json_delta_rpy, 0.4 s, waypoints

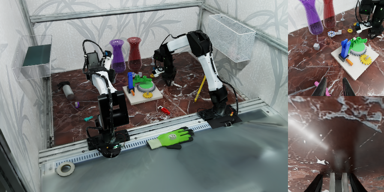R 352 -174 14, -10 -11 -99, 71 -70 0, 42. L 248 219 219, 70 -54 -47, -61 -79 0, 26. Camera -805 397 861, 76 -26 -60, -32 -95 0

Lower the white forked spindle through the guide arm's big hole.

{"right": {"position": {"x": 4.6, "y": 0.2, "z": 5.8}, "rotation": {"roll": 1.4, "pitch": -1.0, "yaw": 0.0}, "grip": 0.00}, "left": {"position": {"x": -0.2, "y": -0.2, "z": -0.2}, "rotation": {"roll": 0.0, "pitch": 0.0, "yaw": -0.1}, "grip": 0.28}}
